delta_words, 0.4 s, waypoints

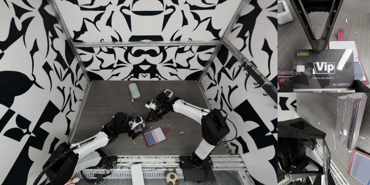R 59 748 348, -74 60 -29, 55 80 24, 7. L 6 779 320, 79 52 32, 37 1 -93, 85. Camera 896, 0 78 62, 100 0 0

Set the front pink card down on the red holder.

R right 4 down 4 near 4 tipaway 4 cw 1 tipright 12 open 1 L right 1 tipaway 0 close 1
